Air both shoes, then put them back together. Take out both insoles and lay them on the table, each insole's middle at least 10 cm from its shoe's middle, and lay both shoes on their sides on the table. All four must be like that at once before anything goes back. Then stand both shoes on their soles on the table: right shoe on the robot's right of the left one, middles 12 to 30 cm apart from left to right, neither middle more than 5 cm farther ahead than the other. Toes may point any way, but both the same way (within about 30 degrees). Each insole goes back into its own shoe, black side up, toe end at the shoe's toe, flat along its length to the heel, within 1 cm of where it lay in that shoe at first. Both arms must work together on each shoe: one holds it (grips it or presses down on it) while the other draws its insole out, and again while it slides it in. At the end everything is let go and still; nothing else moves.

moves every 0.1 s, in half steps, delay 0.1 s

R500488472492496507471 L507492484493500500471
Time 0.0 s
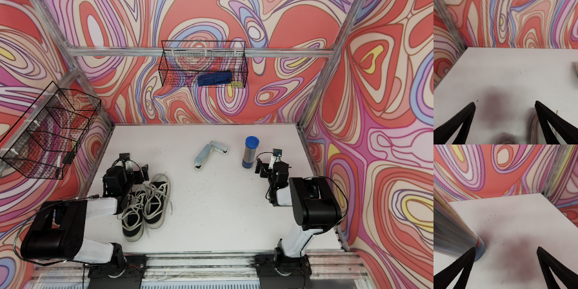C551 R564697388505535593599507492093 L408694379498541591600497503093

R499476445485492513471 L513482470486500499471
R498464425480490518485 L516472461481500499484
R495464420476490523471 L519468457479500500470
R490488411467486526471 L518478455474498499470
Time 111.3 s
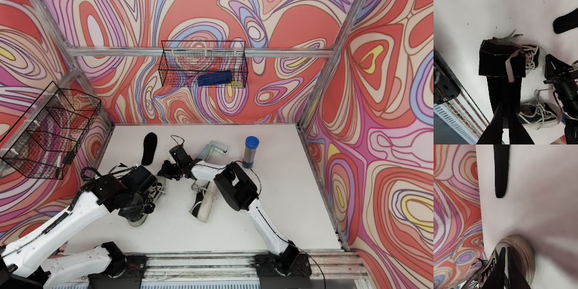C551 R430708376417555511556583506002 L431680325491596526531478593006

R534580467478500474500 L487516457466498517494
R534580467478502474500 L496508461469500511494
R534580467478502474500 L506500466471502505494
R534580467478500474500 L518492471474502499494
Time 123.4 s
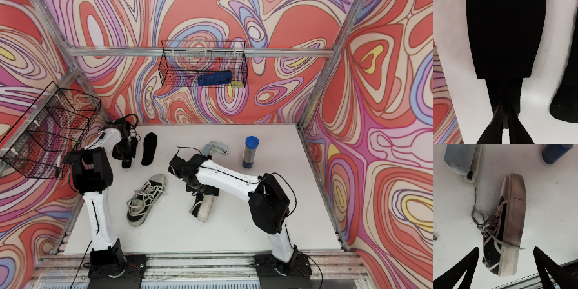C551 R492689347519593530596488476082 L384713398476597508596523514007

R509434499518510508500 L503512526509500495494
R507436500518510508500 L503512526509502495494
R508436498517510506500 L504510523507502496494
R504438500517508509500 L501504518507500496494
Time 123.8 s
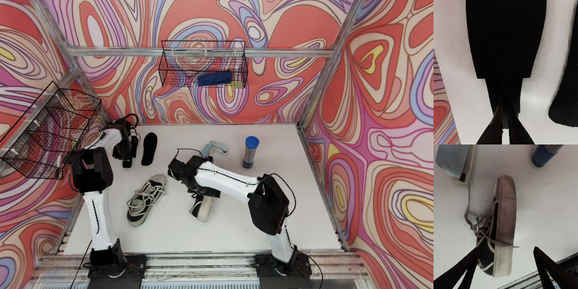C551 R494688346525591532595483473082 L384714400477597510597522514006

R499440503514508513500 L501498513506500499530
R495442507514506517500 L499494510504500500530
R492444509513506518500 L499494505503500501522
R489444509513506518500 L499494503
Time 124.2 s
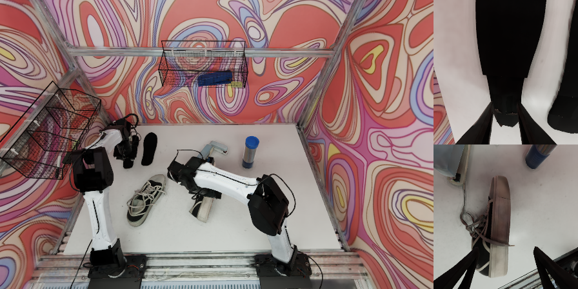C551 R495688345528590532594481472082 L384715402478597512597521514035

R489444509514506520500
R491448508513504518500
R492458507510502513500
R494478506507502508500
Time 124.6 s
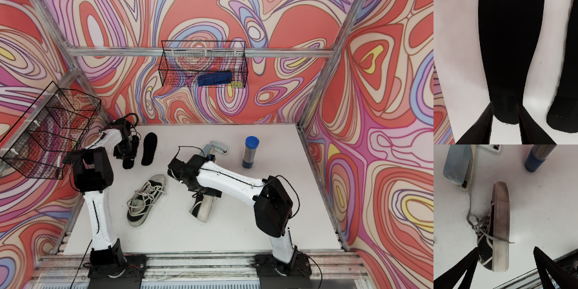C551 R494681346522591536595489470082 L384714402478597513597521514035

R495498503
R500508500
R499508498
R499508498
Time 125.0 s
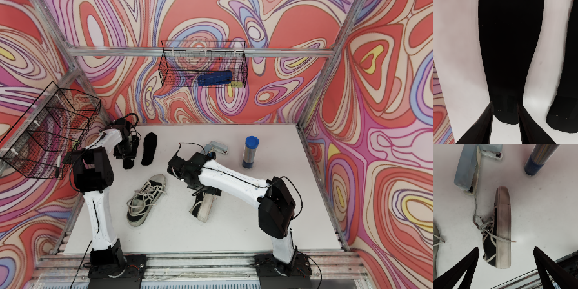C551 R494680346521590537595491469082 L384714402478597512597521514035

R499508498
R499508498
R500508500
R500508500
R500508500
R500506500
R498506501
R498504501
R498504501
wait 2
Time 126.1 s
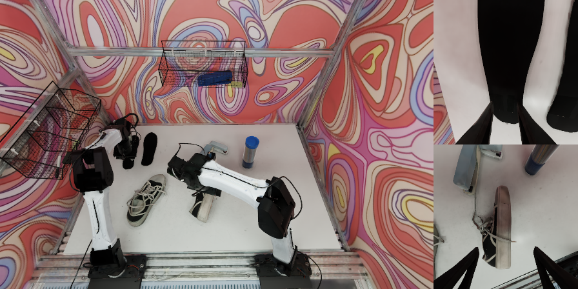C551 R494680346521590537595490469082 L384714402478597512597521514035

hold
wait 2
L500454500
L500410500
L501380495
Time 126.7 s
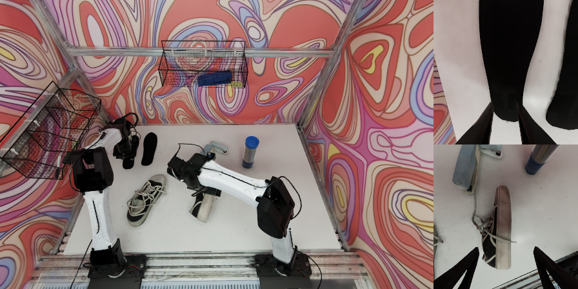C551 R494681346522590537595490469082 L384710403478597512597521514035

L507374480
L517396449496488498500
L526412432495478496500
L533438414499466494494
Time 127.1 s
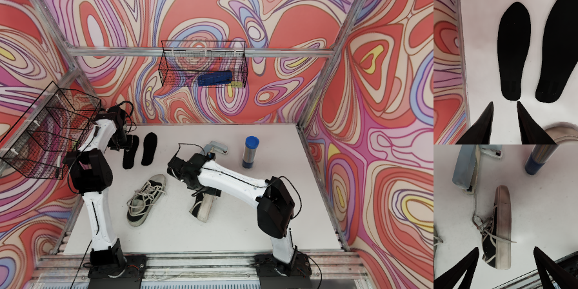C551 R494681346522590537595490469082 L384693401478597513596520518035

L540464405500458493494
L537484421501464495500
L536488431504462495495
L536492431509458495495
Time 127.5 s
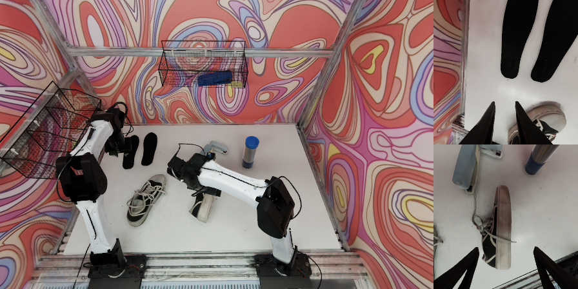C551 R494681346522590537595490469082 L390689388479597508593518533028

L531492438509462495500
L533486437511460496500
L536486438513456495500
L533492442510462497500
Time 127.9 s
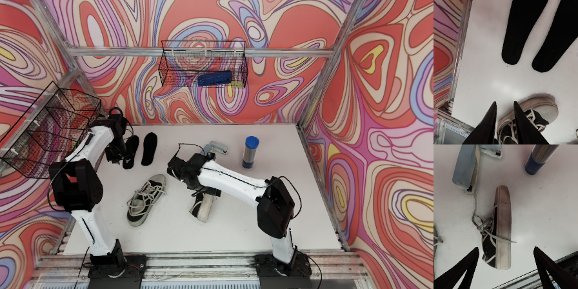C551 R494681346522590537595490469082 L395689377479598506586515549026

L535492436509460495500
L536494431509458495500
L531496434508462493500
L535494432508460493500
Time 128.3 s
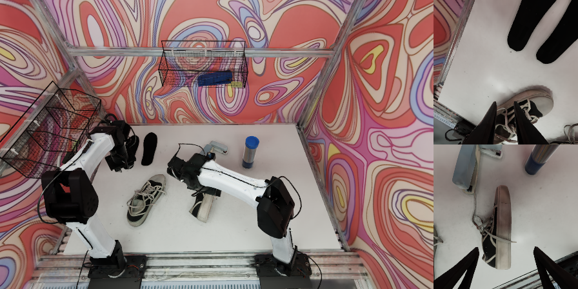C551 R494681346522590537595490469082 L400688366480598506576512564026

L539496427508456493500
L537500432505460493500
L539500427505458493500
L537500421505456493500
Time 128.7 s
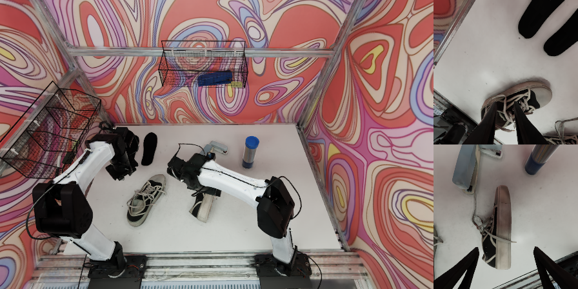C551 R494681346522590537595490469082 L404686358480598507564508576026

L534504423502462492500
L535502420502460492500
L532502424502460492500
L534506423499462491500
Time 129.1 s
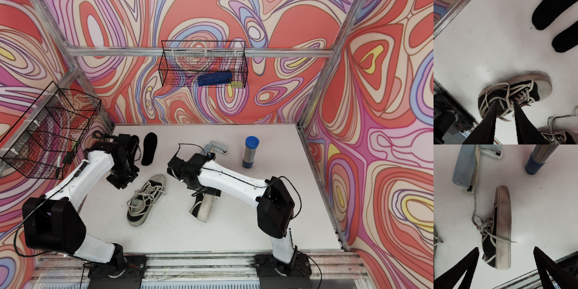C551 R494681346522590537595490469082 L410685348482598507551503586026

L523504440498470492500
L518506448496472493500
L517508449495476496500
L518510448495478496500
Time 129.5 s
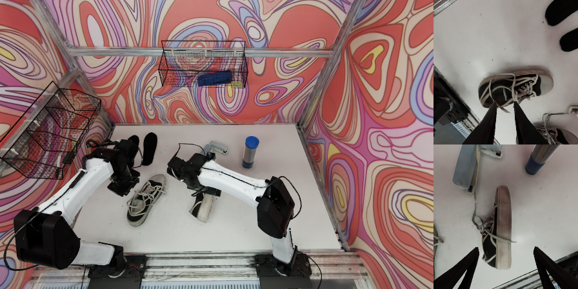C551 R494681346522590537595490469082 L413685342484598507540500592026

L517508449495480496500
L512508456494482497500
L510508457494484497500
L511508459494486497500
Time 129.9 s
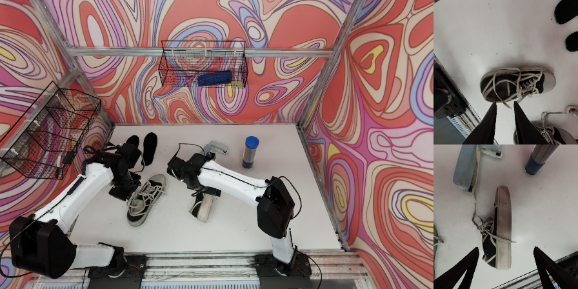C551 R494681346521590537595490469082 L415685338485599507533498594026

L510508457494488497500
L509508460494488497500
L505510465492490498500
L504510470492492498500
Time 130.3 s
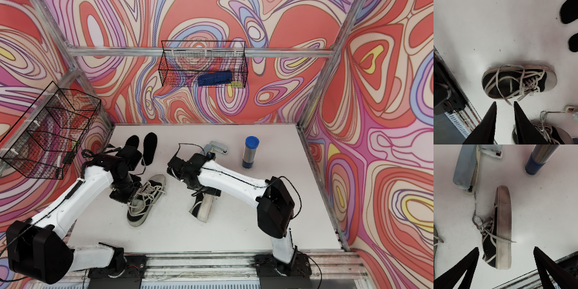C551 R494681346521590537595490469082 L416684336485599507529497596026

L503510473493496500500
L502510476493498500500
L502510476493498500500
L500510477493498500500
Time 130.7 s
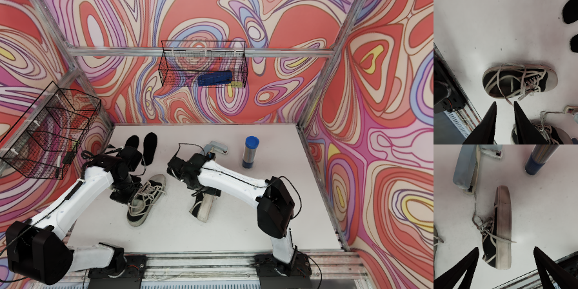C551 R494681346521590537595490469082 L416685335485599506528498596026

L501506478493498500500
L502504487
L500502493
hold
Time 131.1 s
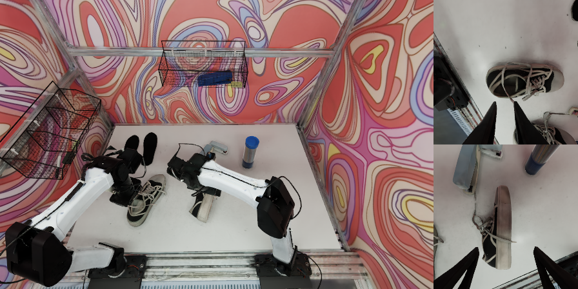C551 R494681346521590537595490469082 L416686332486599504527500596026

hold
hold
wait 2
L501516502498488489500
L505532504498478476500
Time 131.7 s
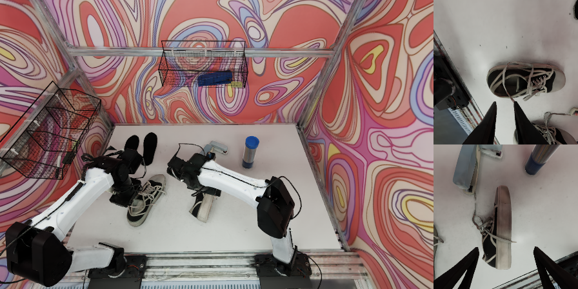C551 R494681346521590537595490469082 L417686332486599502527501596026

L507546508498472473495
L509550516501474474495
L514548520505484481500
L510544522506488487500
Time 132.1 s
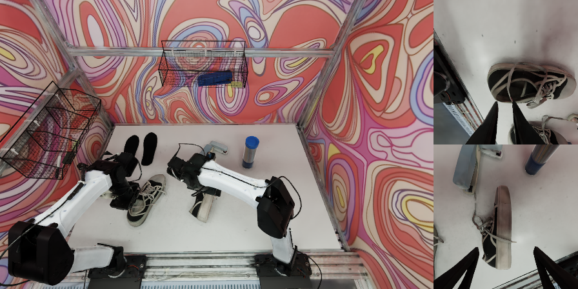C551 R494681346521590537595490469082 L416694330497600498514503599021

L508538521505492493500
L505526520504494495500
L502522520505496497500
L501522518505496497500
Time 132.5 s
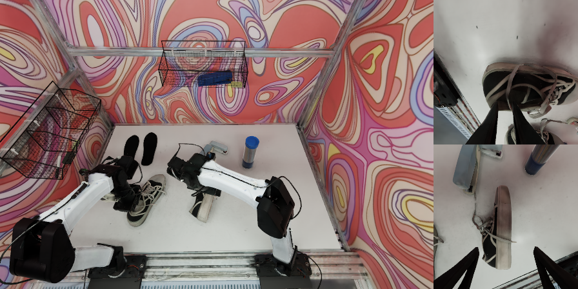C551 R494681346521590537595490469082 L417698331500600499512501599021

L502524515
L501524513
L499524514
L498522513501496502500
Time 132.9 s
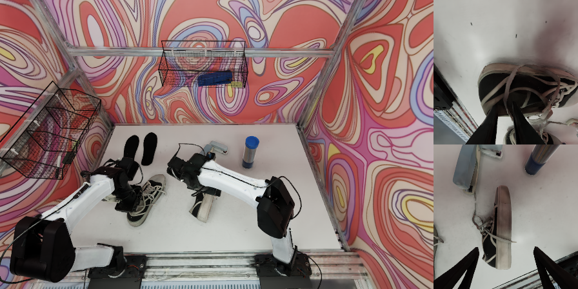C551 R494681346521590537595490469082 L418701331501600500511500599021

L497518511501496502478
L498512508501496502479
L498508508501498502493
L496506509
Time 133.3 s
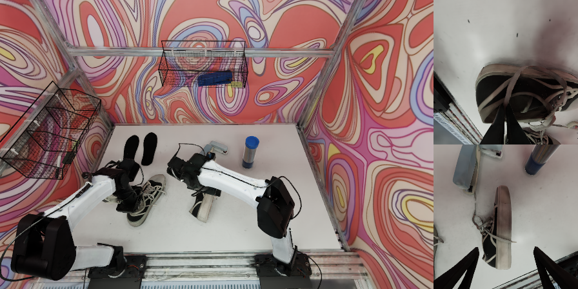C551 R494681346521590537595490469082 L418702331501600500510500600002

L496506509
L496506509
L498504508
L497504506
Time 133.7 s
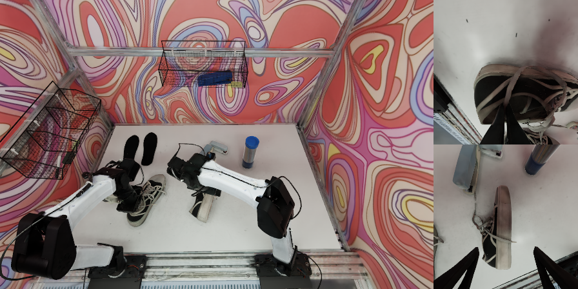C551 R494681346521590537595490469082 L418703332501600500510500600002

L496502505
L497500502
hold
hold
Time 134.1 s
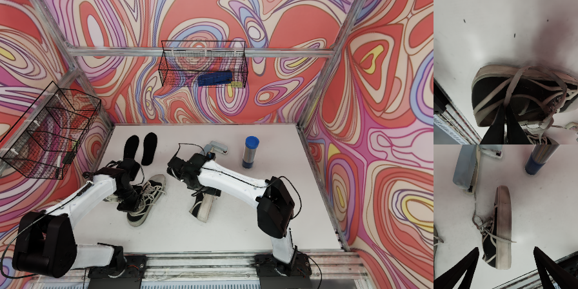C551 R494681346521590537595490469082 L418703333501600500510500600002

hold
hold
L490468503500508500499
L482436506500518500499
L474430511500534500499
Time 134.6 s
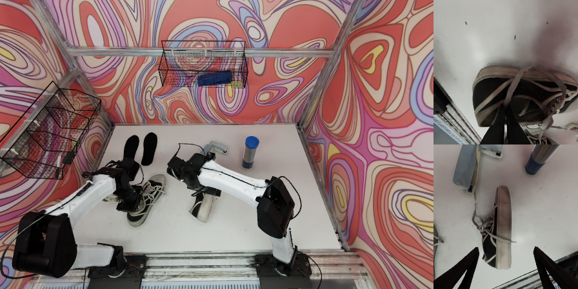C551 R494681346521590537595490469082 L416701333500600500510500599002

L469440511500546500499
L466466501497556499499
L464478502496562500499
L466484508497566499499
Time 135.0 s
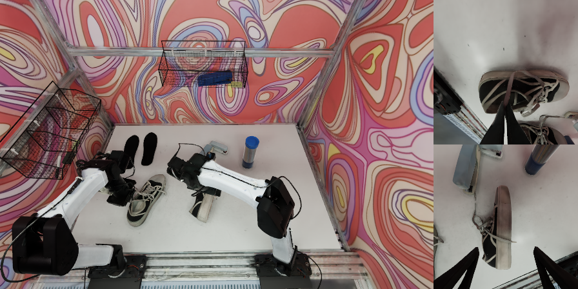C551 R494681346521590537595490469082 L410694335500600501529499596002

L467486514499568498499
L469488518500568500499
L470488520502568499499
L471490521502568499499
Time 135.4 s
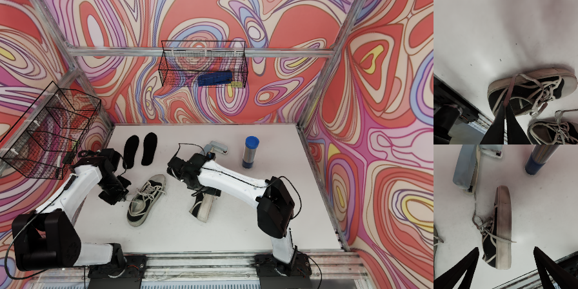C551 R494681346521590537595490469082 L404694337500600499554500584002

L470492524501566502499
L471496526500566504499
L472498528501566509499
L471502530502564511499
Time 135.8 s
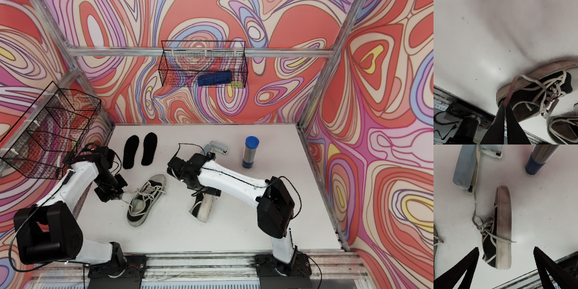C551 R494681346521590537595490469082 L400695339499600497576503565002

L472502535504564511499
L472504539507564512499
L470504540507562512499
L469506543507562512499
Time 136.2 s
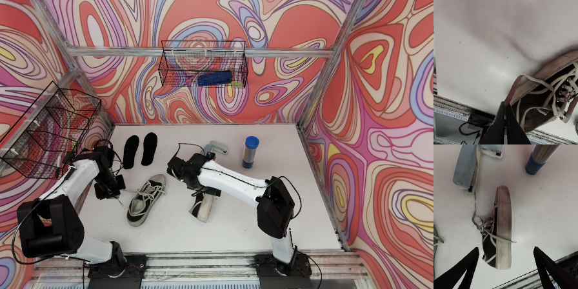C551 R494681346521590537595490469082 L396697342493600497591508541002

L469508543505562513499
L471508542505562513499
L471508542505562513499
L472512539505562513499
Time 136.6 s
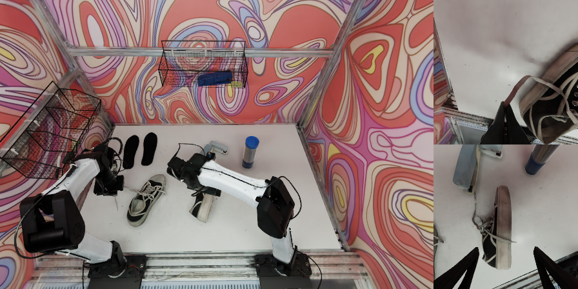C551 R494681346521590537595490469082 L392699346487599500598513515002

L472516539503562512499
L474520536501562513499
L476524535498560513499
L479526535496560514499
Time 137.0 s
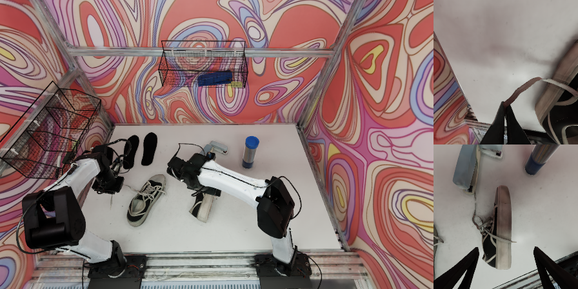C551 R494681346521590537595490469082 L388702349482598503597519488002

L479526535496560514499
L481528534496560514499
L481528534496560514499
L482530536495560515499
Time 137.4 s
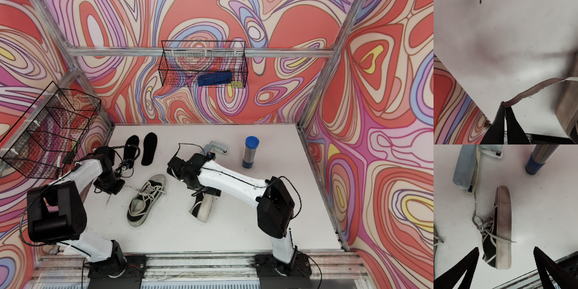C551 R494681346521590537595490469082 L385706351476597504589523461002

L483530538495560515499
L487520530499544510523
L493508525501528506523
L498500520505516504516
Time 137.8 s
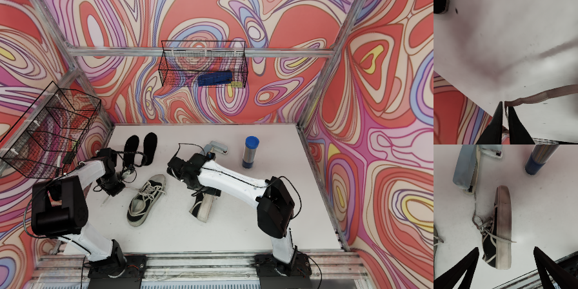C551 R494681346522590537595490469082 L382710354472596505578526442023

L498498517505510501500
L502500515504508500500
L503500512504506500500
L510462501505496493500
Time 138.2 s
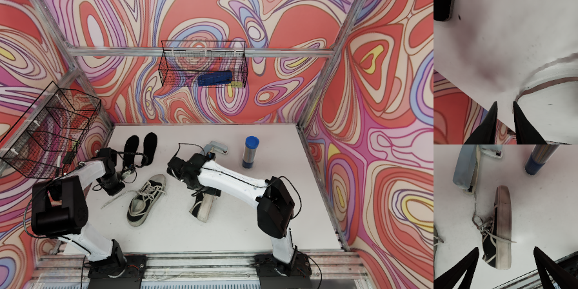C551 R494681346522590537595490469082 L382710355471595507575528440023

L517422490505484488500
L527394480508476482500
L535380473513468479500
L554414453514466471512
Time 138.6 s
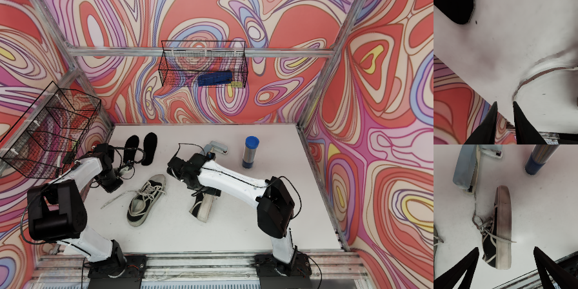C551 R494681346522590537595490469082 L383698355474596510580527447023

L569448435511464466512
L579472429513464462516
L584480429515464462510
L582482439517468462515
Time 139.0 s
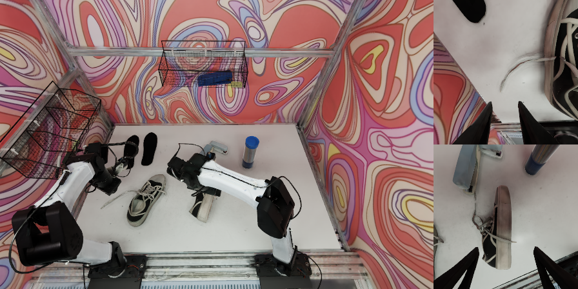C551 R494681346522590537595490469082 L392692345485598513591519462044

L573482451517470465511
L561484462514474469506
L546490476508480477500
L541492479507484480500
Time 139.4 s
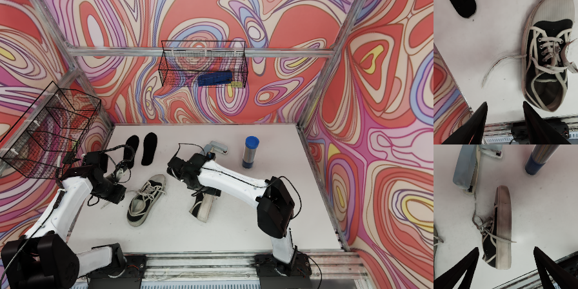C551 R494681346522590537595490469082 L400690339495598520596511474055

L537492481506486483500
L535490480506486483500
L531488482507488484500
L529492483507488484500
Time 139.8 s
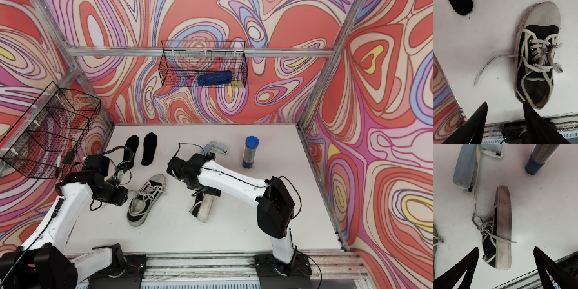C551 R494681346522590537595490469082 L403689336498597523598506480055

L529494483505490485500
L528492484505490485500
L527490487505492485500
L524492489505494488500
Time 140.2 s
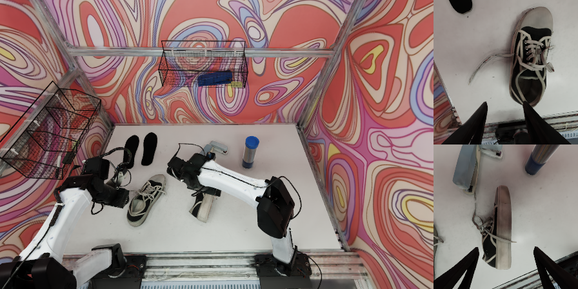C551 R494681346522590537595490469082 L405689334501597525599503484055

L518494492501496490500
L515496494500496493500
L513496495500498493500
L513496495500498493500
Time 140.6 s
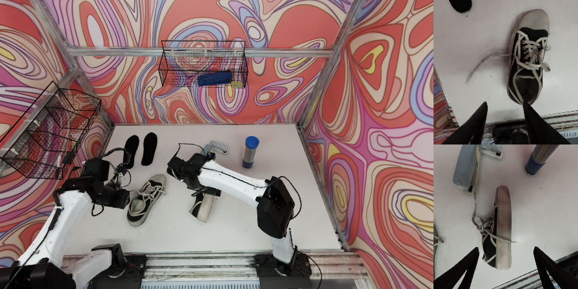C551 R494681346522590537595490469082 L406688334502597526599502485055

L511496496500498493500
L510496497
L508496498
L504496500
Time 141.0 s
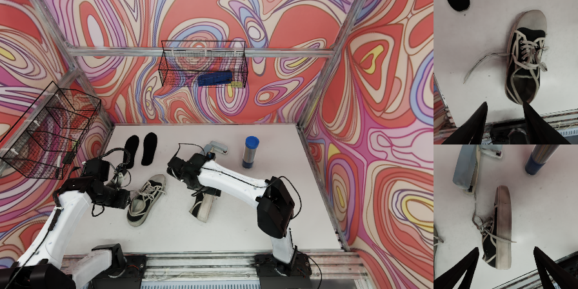C551 R494681346522590537595490469082 L407688333504597525599499486055

hold
hold
hold
hold
